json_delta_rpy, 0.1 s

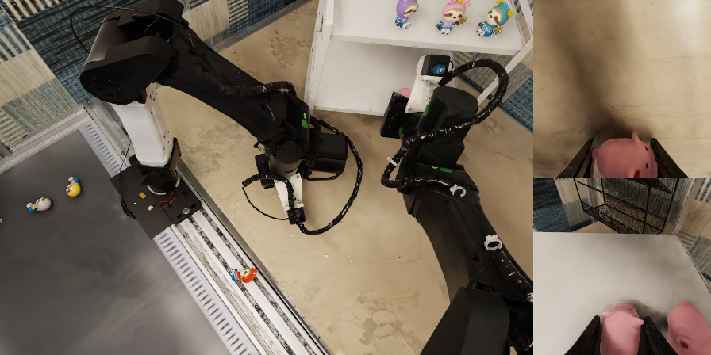R 439 71 180, 67 63 -38, 69 -73 0, 41. L 206 151 19, 11 16 -98, -91 41 -3, 46. Camera -22 -80 700, 27 33 -91, 78 -63 0

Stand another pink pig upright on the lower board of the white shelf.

{"right": {"position": {"x": -8.6, "y": -9.2, "z": 1.5}, "rotation": {"roll": -0.1, "pitch": 0.0, "yaw": 0.3}, "grip": 0.45}, "left": {"position": {"x": 0.8, "y": -0.6, "z": 10.0}, "rotation": {"roll": -2.1, "pitch": -2.0, "yaw": 0.8}, "grip": 0.45}}
